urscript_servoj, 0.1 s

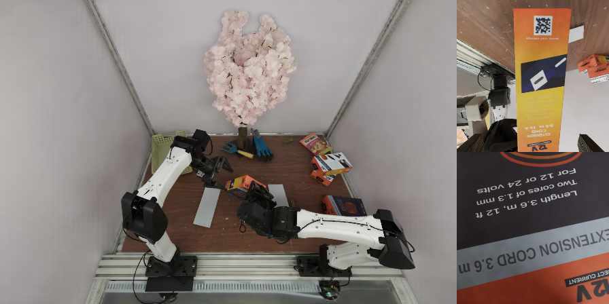R joints 75 80 60 -29 67 -97, 234 -39 251, 95 0 -30, 18 81 56, 39. L joints -21 96 94 -78 46 -92, 267 78 248, -14 -71 -69, 94 -32 14, 78. Camera -120 59 887, 64 2 -77, 0 -100 -2
servoj([1.3090, 1.3937, 1.0509, -0.5138, 1.1753, -1.6951]) # right
rq_move(148) # right
servoj([-0.3631, 1.6749, 1.6347, -1.3547, 0.8023, -1.5988]) # left
rq_move(39) # left

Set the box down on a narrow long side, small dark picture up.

rq_move(156) # right
servoj([-0.4365, 1.6810, 1.5669, -1.2014, 0.7833, -1.6972]) # left
rq_move(40) # left
